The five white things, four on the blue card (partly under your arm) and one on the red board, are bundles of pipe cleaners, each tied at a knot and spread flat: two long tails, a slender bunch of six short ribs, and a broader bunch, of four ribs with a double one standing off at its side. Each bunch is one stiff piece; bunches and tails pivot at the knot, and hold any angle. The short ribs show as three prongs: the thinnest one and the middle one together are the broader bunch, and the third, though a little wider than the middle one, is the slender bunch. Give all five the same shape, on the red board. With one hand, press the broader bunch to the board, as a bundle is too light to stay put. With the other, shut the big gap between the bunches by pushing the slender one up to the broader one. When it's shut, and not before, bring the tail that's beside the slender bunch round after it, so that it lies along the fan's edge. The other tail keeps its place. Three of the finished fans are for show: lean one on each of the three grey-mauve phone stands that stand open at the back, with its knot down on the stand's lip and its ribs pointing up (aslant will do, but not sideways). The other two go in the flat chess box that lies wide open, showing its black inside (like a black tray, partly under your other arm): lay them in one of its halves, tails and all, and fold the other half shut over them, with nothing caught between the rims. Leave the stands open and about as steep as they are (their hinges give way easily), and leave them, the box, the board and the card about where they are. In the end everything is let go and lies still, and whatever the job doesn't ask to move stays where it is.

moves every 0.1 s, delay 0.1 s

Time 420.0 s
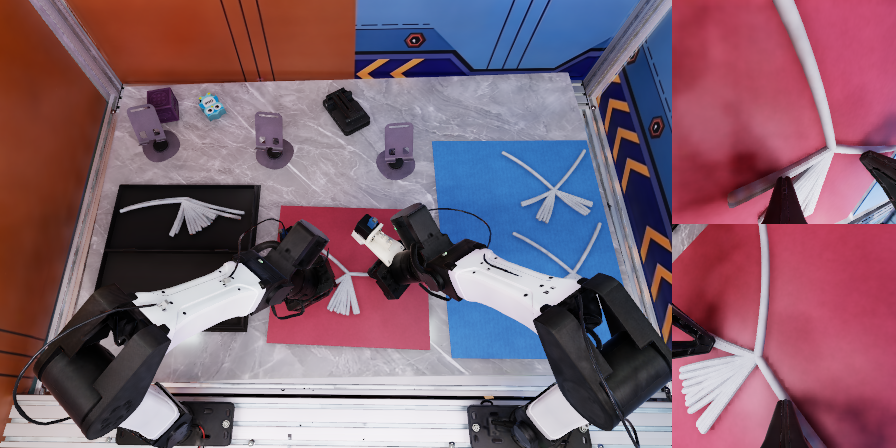C566 R514713314447583516562525574000 L492714308542590515582455535000

R499505477 L497503497
R496503479 L497503497
R494503481 L497502497
R493504482 L498502497
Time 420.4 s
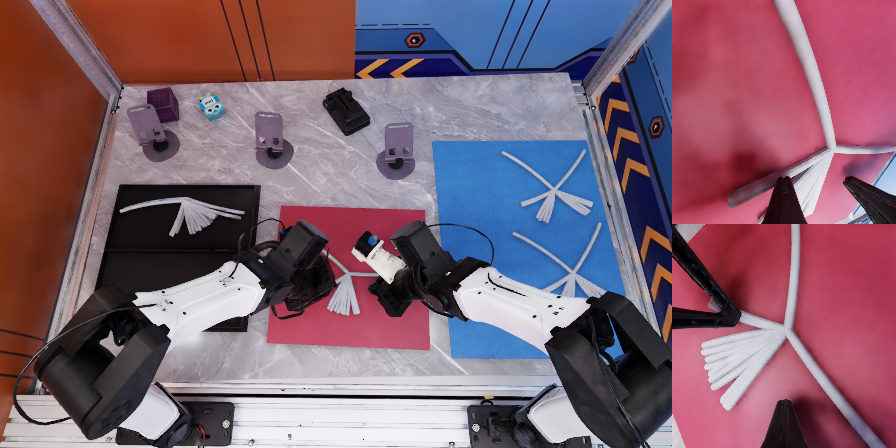C566 R513713305446583514560526576000 L492714308542590515582455535000

R493505485 L497503497
R494505487501502498500 L497503497
R497504494501503498500 L497503497
R500504499501503498500 L497503497
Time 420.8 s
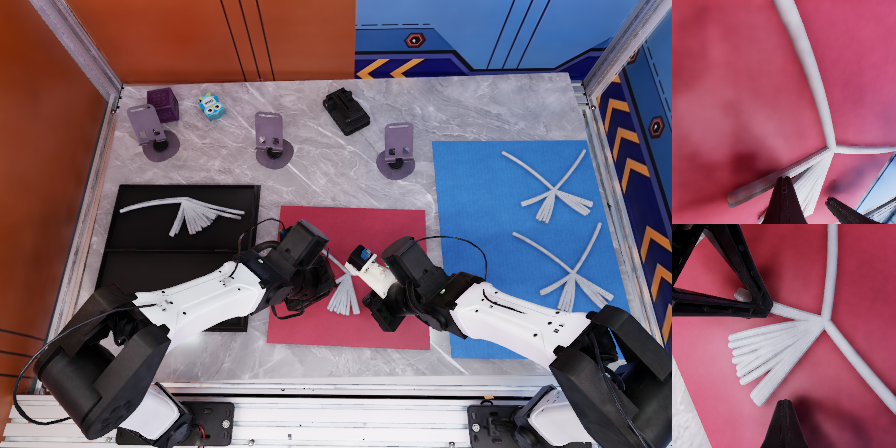C566 R510713299446583513559526576000 L492714308542590515582455535000

R505502506501502498500 L497503497
R508501510 L497503497
R510494514 L499496498500501500500
R510486516 L500490500501501499500
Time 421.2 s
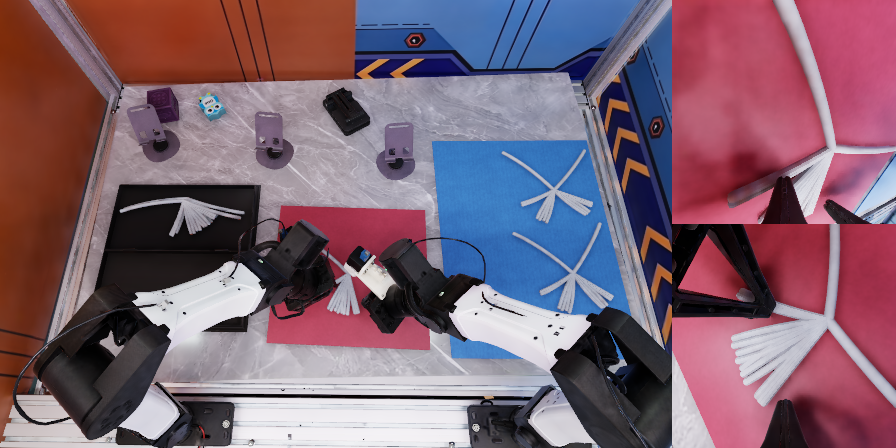C566 R510713300447584514561526575000 L492714308542590515582455535000

R508478513 L502482501503501497500
R508474506 L504473503505500495500
R519476500500498498500 L505468504504500498500
R531478498498499496500 L508463507503499501500
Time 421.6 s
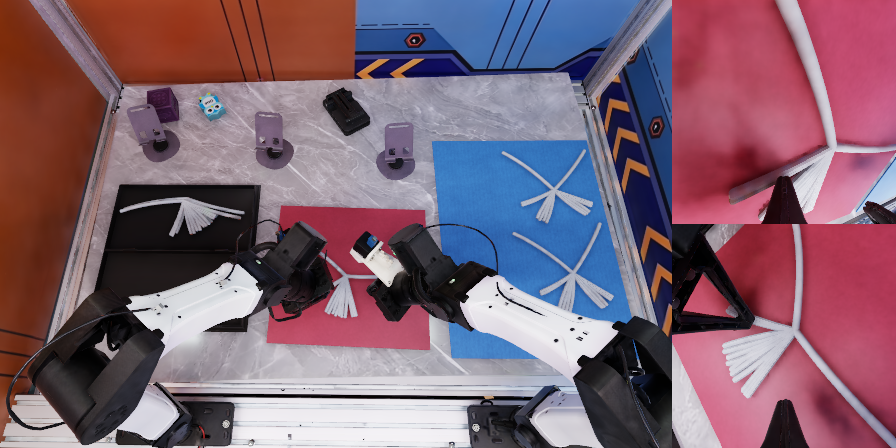C566 R513704304447583517562525575000 L490713305540591513583458536000

R534482498497499495500 L512462510503499502500
R538490498497499493500 L520463509503498504500
R541499496496498492500 L523470502501497507500
R546504496496498491500 L526477496499496511500
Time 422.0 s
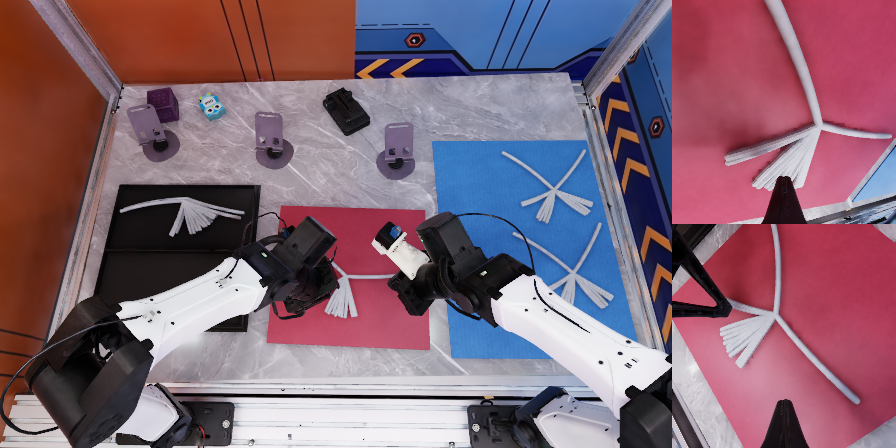C566 R523699305450584518565523573000 L493707304535593510586464536000

R533505495496497493500 L518484499499496508500
R533505494496496494514 L516487498499495509500
R536506494496496494506 L518488496498494510500
R544504495496497493500 L526486495498494512500
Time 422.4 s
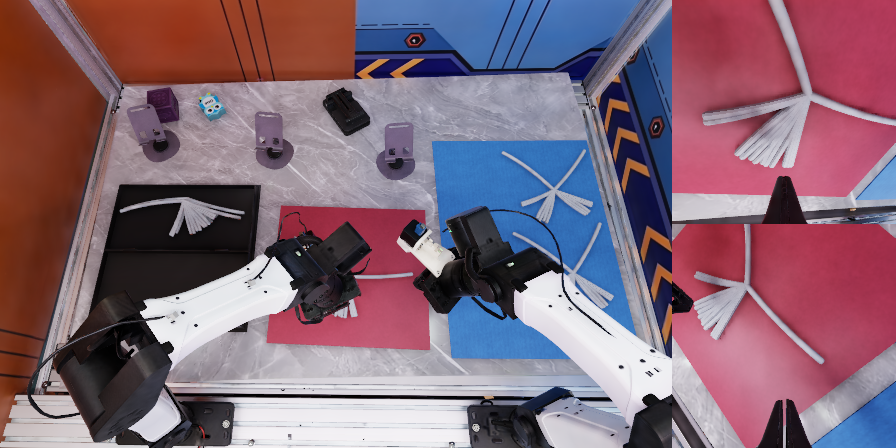C566 R535699305455588517568521571005 L498705299522597505589478539000

R533504495497497494500 L523487498500496507500
R532504493497496494506 L519489497500495508514
R535503494497496494506 L516491495498494510510
R543503496497497493505 L523492495498494512507
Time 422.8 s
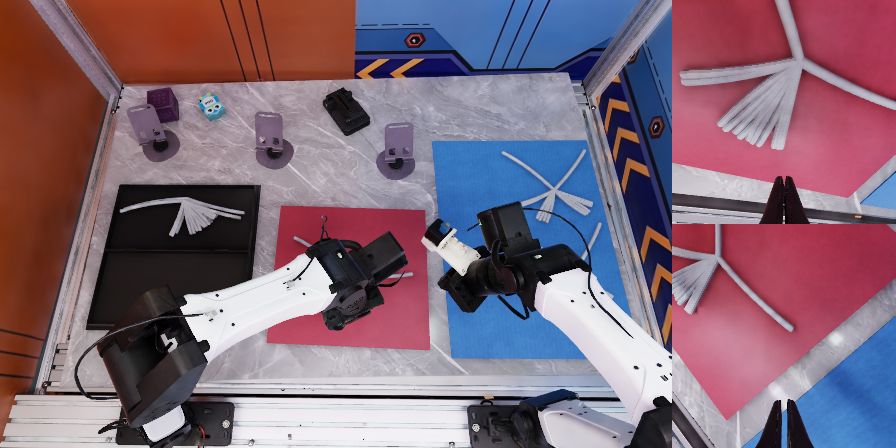C566 R546699305460590516570518569005 L505705295510599501591491541007

R533502497497497494500 L519492496499496508500
R532502496497496494506 L511497498501497504522
R536502497497496493505 L504500503502497501522
R545503497497497492500 L506504507503497499512
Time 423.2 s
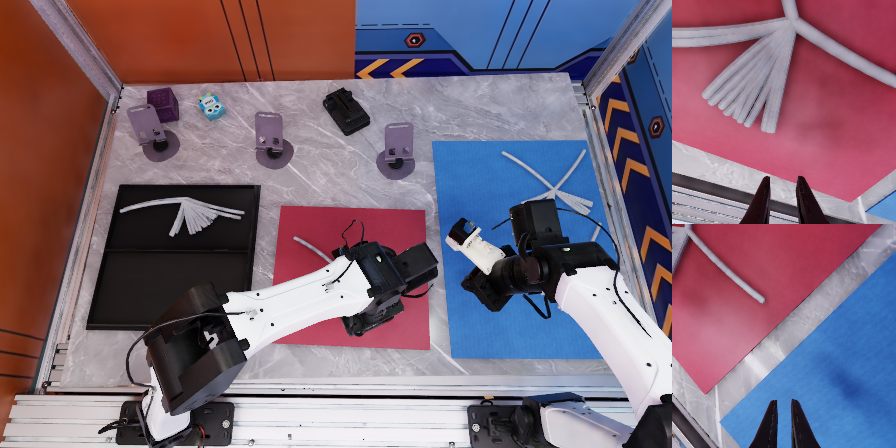C566 R559699305464592516572516568012 L509706290500600497590502543031

R534503497497497493500 L507504508503498499500
R533505495495496493506 L507502509503498498500
R537506495494496493506 L508499510504499497500
R545506495494497492500 L508496510504499496500
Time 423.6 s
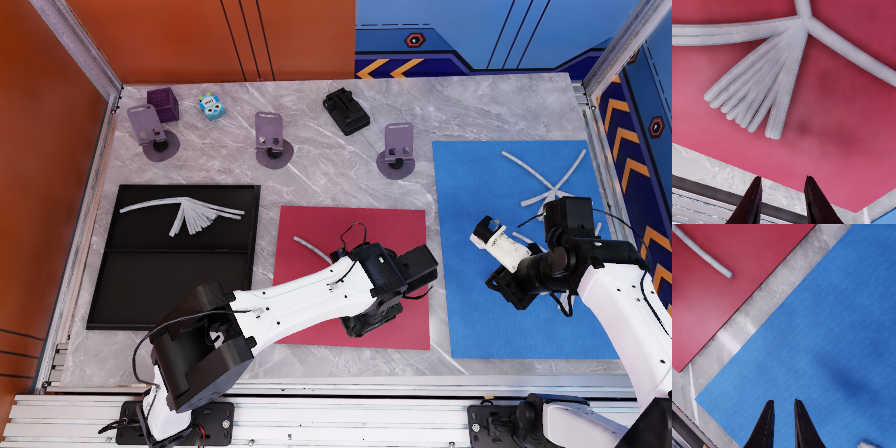C566 R568698306469594517573512567016 L509708290498600496589504544031

R535506495494497493500 L508496510504499497500
R533506494494496494506 L508495510504499497500
R536506494493496494506 L508495509504499497500
R545506494493498493500 L508495508503500497500
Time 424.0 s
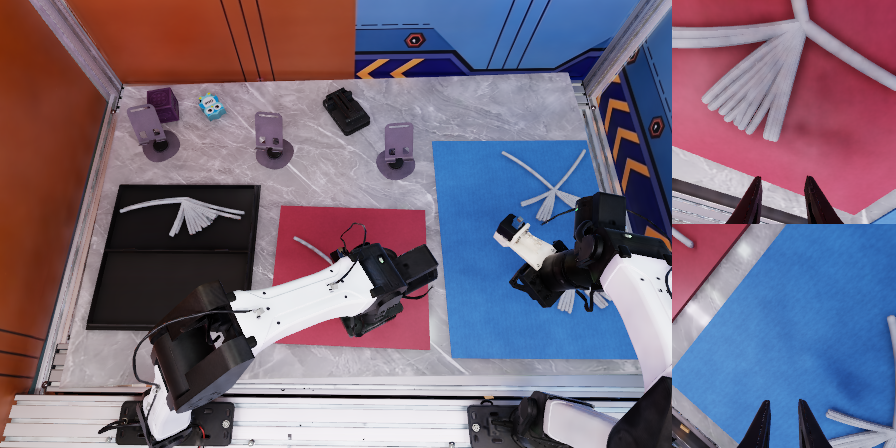C566 R580698306475595516575509566021 L509708291498600497589503545031

R534506494494497494500 L507495506502500497500
R532506493494496495506 L505496504
R535506493493496495506 L503498501
R543506494493497494500
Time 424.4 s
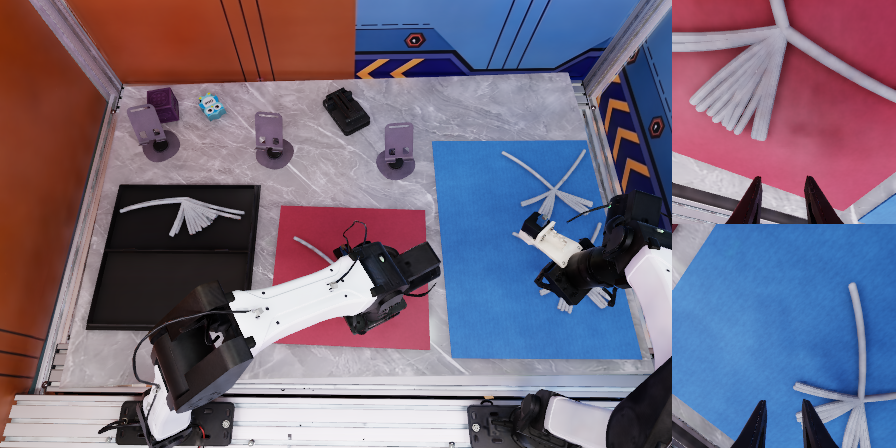C566 R592698307481597516576504565027 L511707292500600499589500545031

R534506493493498495500
R532507492493497495506
R535507492492497496506
R542507493492498495500
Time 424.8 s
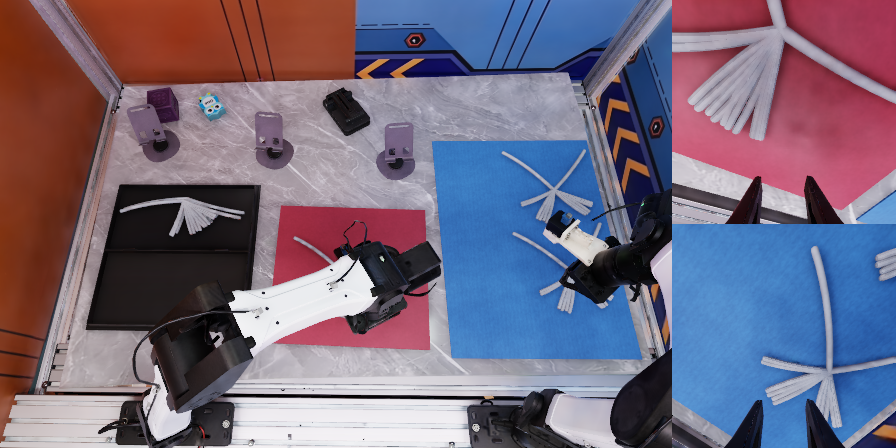C566 R603698307487598515577501563032 L511707292501600500589499545031

R533507493493498496500
R527509492493497497506
R524511492493497497506
R525511494493498498500
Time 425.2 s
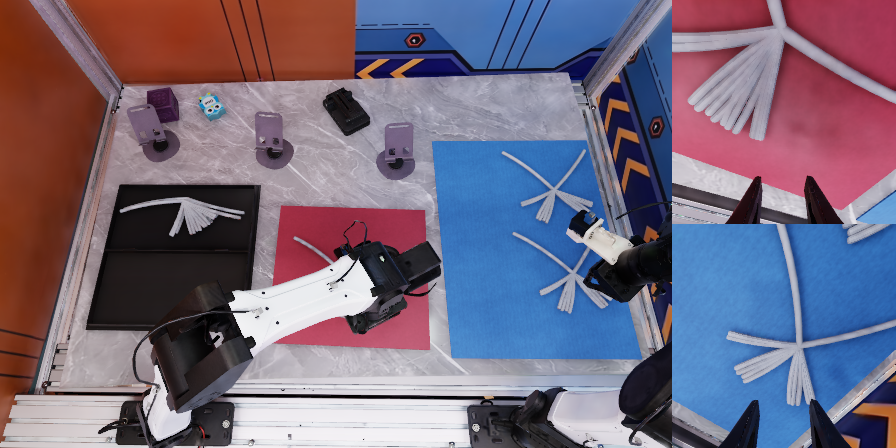C566 R614698307492599513578498562037 L511707292501600500589499545031

R524511493493499498500
R520510494494498498500
R513509494494498499500
R508512494495498500511
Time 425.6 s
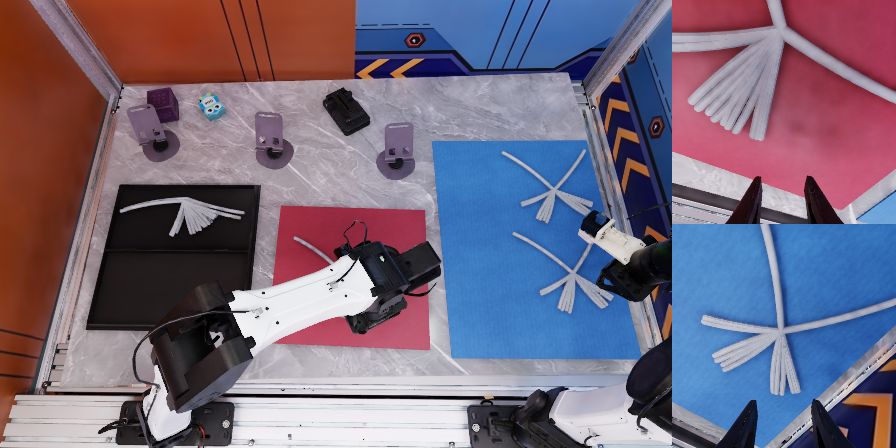C566 R621699307495599512578496562039 L511707292501600500589499545031

R506515495495498501511
R505517494495498501506
R504519493494498501500
R504520492494498502500
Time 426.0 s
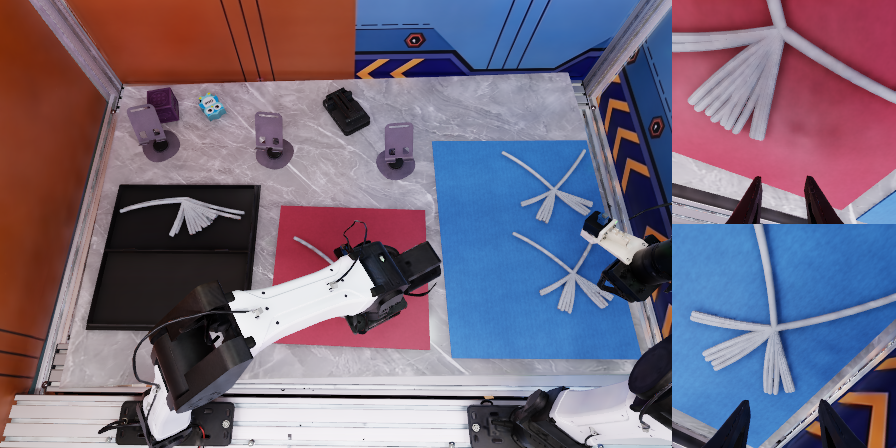C566 R622700307496599512578495563049 L511707292501600500589499545031

R502521491494499502500
R500519490493499503500
R499517489493499503500
R498515489494499503500
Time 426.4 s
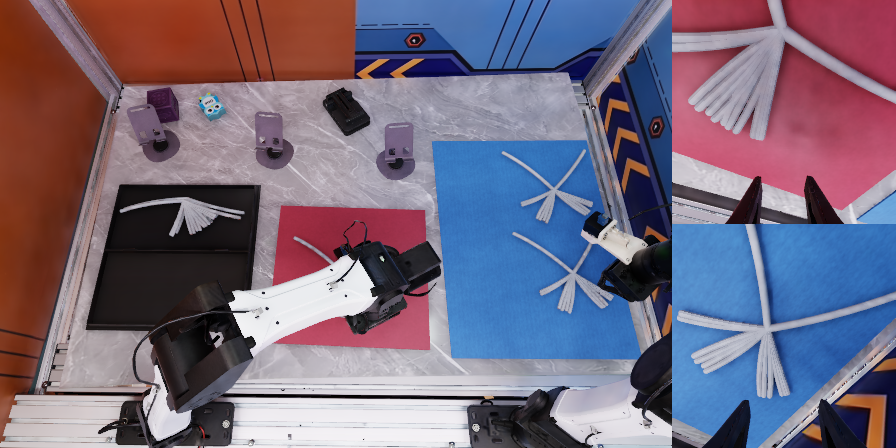C566 R623701308497599512578495563049 L511707292501600500589500545031

R498514489494499502500
R498514489494499503500
R498513489493499503500
R498511491494499502500
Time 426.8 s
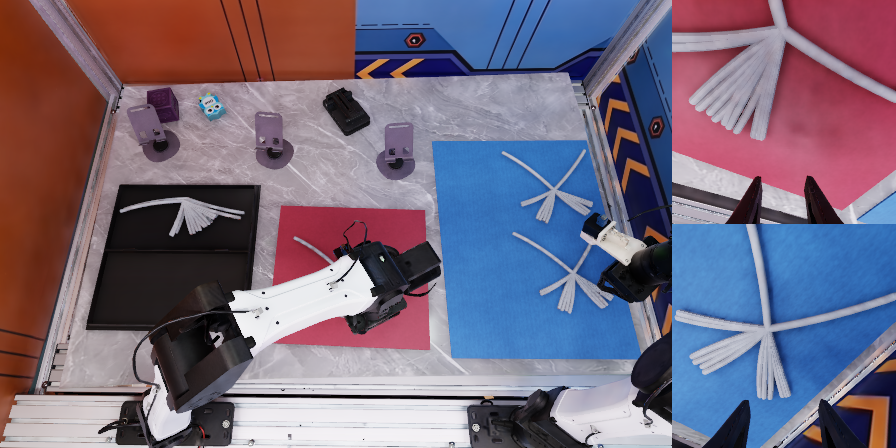C566 R624703308497599511578495563049 L511707292501600500589500545031

R498507493496499501500
R498503495
R498501497
hold
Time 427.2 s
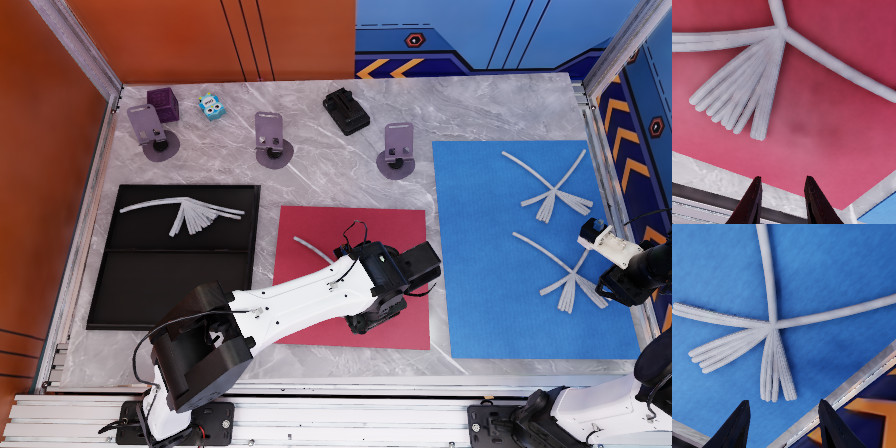C566 R623705306496600508577498564049 L511707292501600500589500545031

hold
hold
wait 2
R495492501500499502500 L497493502502501496500
R490485502501499503500 L494486504504501491500
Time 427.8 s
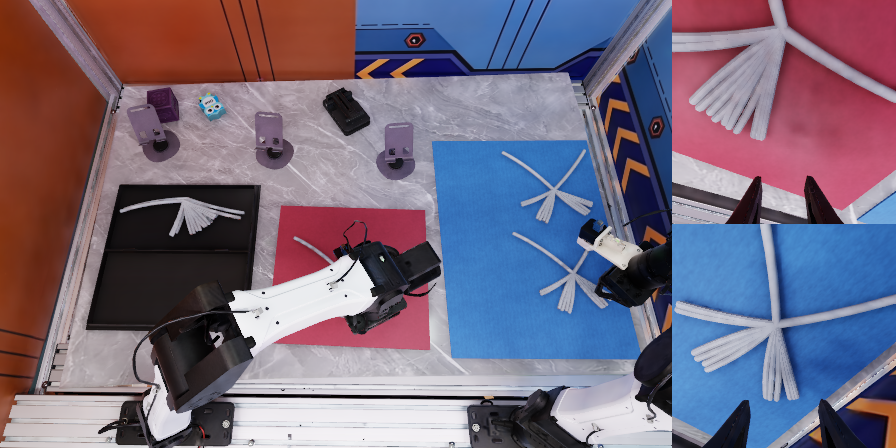C566 R623705305495600507577499564049 L511707292501600500589500545031

R476485504502499505500 L484485510506502487500
R466485509504499505500 L477483517508502483500
R455487513505498506500 L476484524509503480500
R449490511505499507460 L479488525510504480468
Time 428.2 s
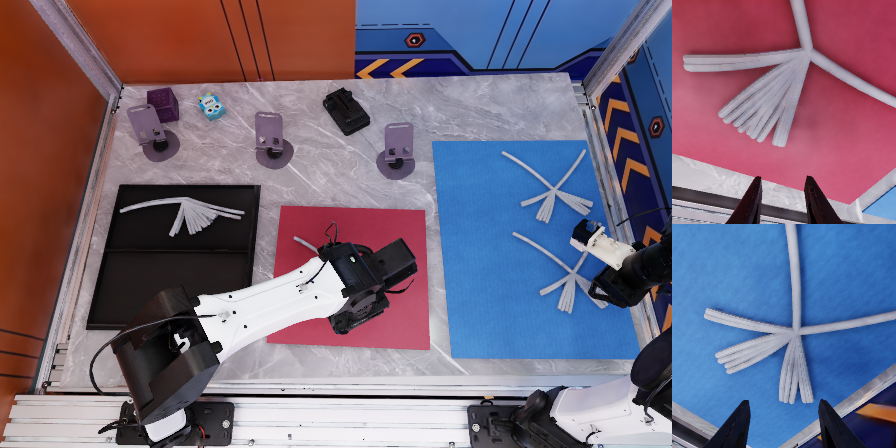C566 R617704305492600505575503566049 L504705294509600502589491544031

R449493510504501508460 L481491523510505480468
R450493510504502508469 L483492522510506480488
R462493510505503506491 L491491519509505483500
R462493510505504506500 L495493517509505484500
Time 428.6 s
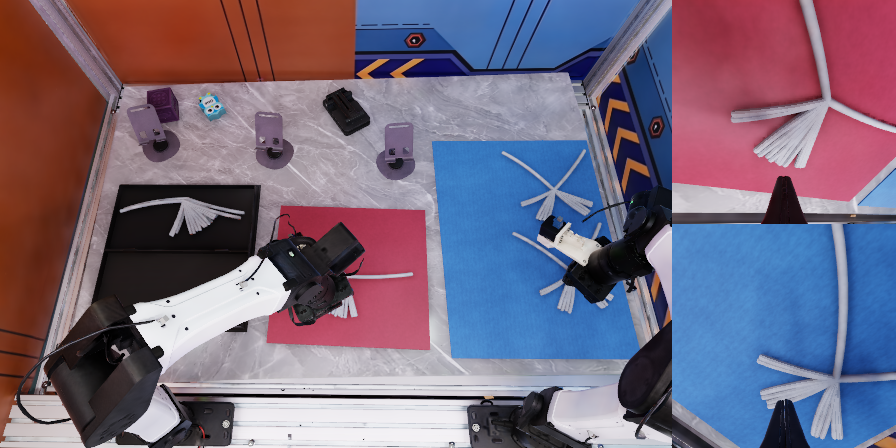C566 R600703307485599505572507569000 L492704300524597507587475543000

R460493511505504506500 L497496515509505485500
R453493514506503507500 L492500514508505486500
R462492513506503507500 L494497513508504488500
R462492513506503507500 L501498511507503490500
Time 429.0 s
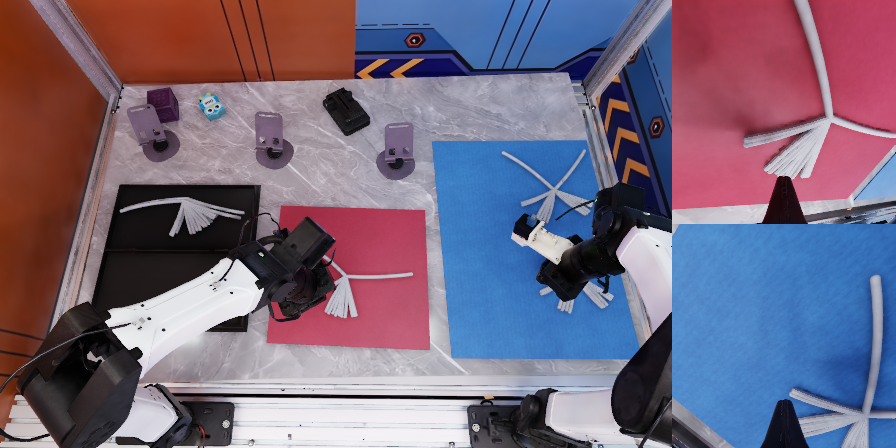C566 R590703308481598505571510570000 L489706303532594509585467541000

R460492514506503507500 L506500508507503492500
R452493514506502508500 L506505506506502494500
R461492513506503507500 L504504506505502495500
R461492513506504508500 L503502506504501496500
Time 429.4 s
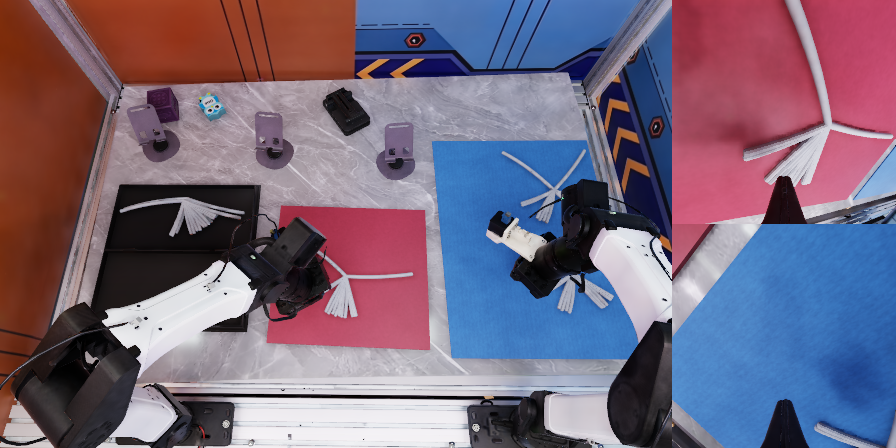C566 R578704309477597506569512571000 L489708304536592511584462538000

R459491514506504508500 L503500505503501496500
R451491514507502509500 L502501504503500497500
R460491513506502508500 L501501503502500497500
R460491514506503508500 L501501503502500497500
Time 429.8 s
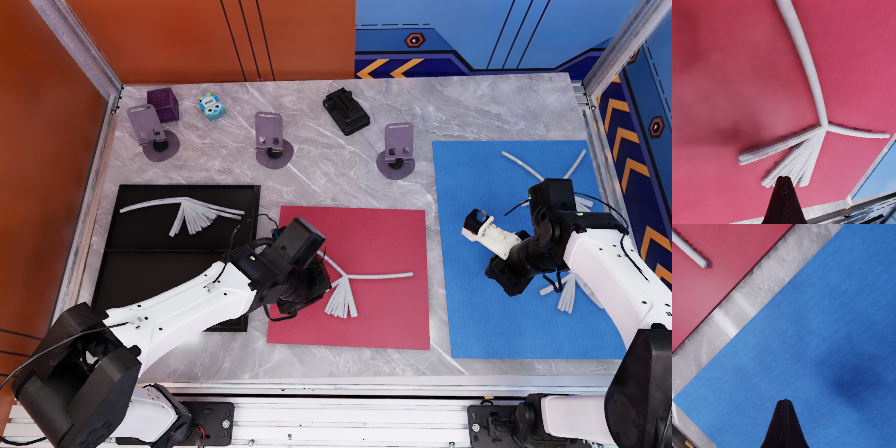C566 R567704311473596506568515572000 L489708304538592512584460537000

R457491515506503509500 L501501503
R449491515506502510500 L501499503
R458492514505503509500 L502498502
R459493514504503509500
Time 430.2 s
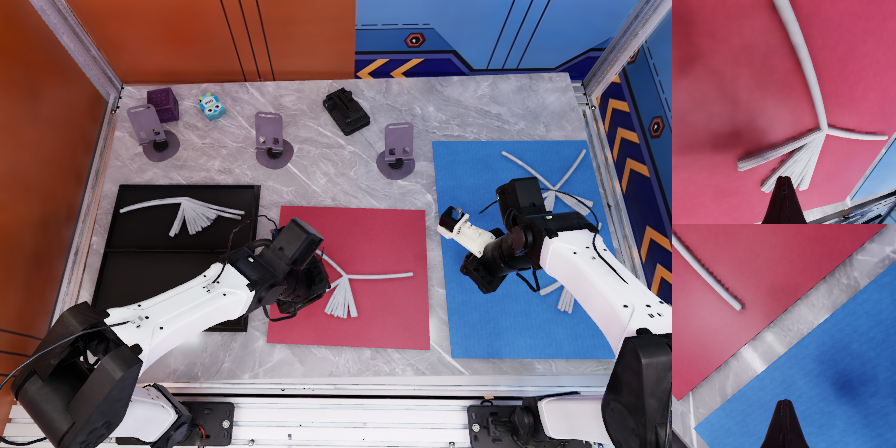C566 R553703312468594509566516573000 L489708305540591514583458536000

R457494515504503509500
R449494515504502510500
R456492516505502510500
R455489519505502510500
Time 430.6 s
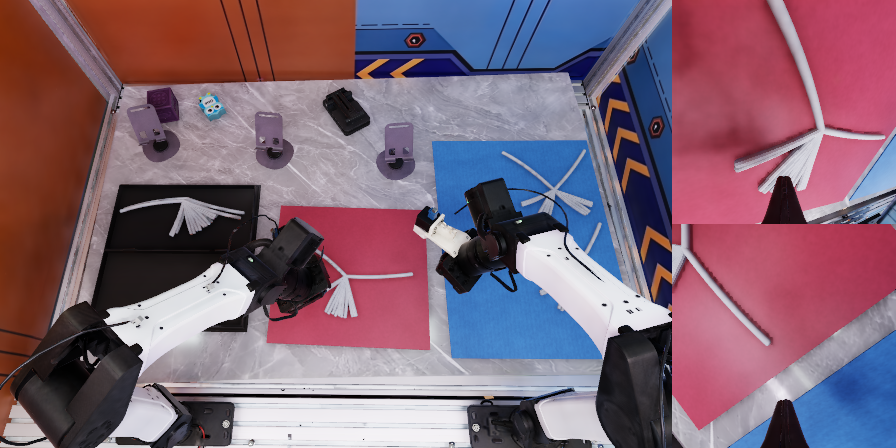C566 R544704313465593508565518574000 L490708305540591514583458536000

R452487521506502511500
R445487521506501511500
R454488519506501511500
R454487519505502511500
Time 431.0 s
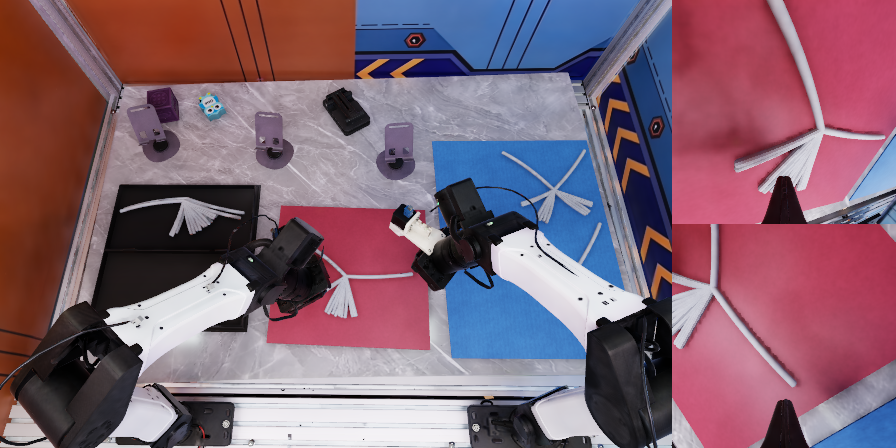C566 R532705314460591509564520574000 L490708305540591514583458536000

R451487519505502511500
R445486519506501511500
R451486517506501511500
R459489517505501511500
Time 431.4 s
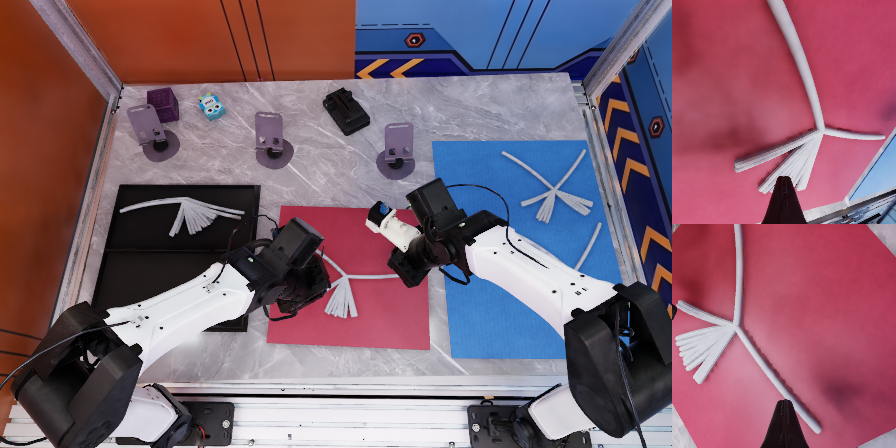C566 R521705316456589510562522575000 L490708305540591514583458536000

R464491517505502510500
R465492516505501510500
R466491514505500509500
R472489514505500509500
